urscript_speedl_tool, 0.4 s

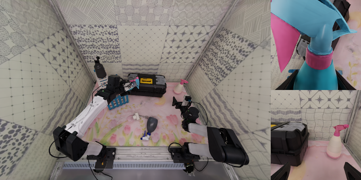R 386 622 423, 0 2 100, 100 0 0, 94. L -52 507 452, 48 52 71, 35 63 -69, 62. Camera 801, 0 77 64, 100 0 0

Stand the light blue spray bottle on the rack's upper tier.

speedl(in_tool([0.000, 0.000, 0.000, 0.00, 0.00, 0.00]), a=5) # right
rq_move(0) # right
speedl(in_tool([-0.013, -0.130, -0.017, 0.43, 0.16, -0.56]), a=5) # left
rq_move(104) # left
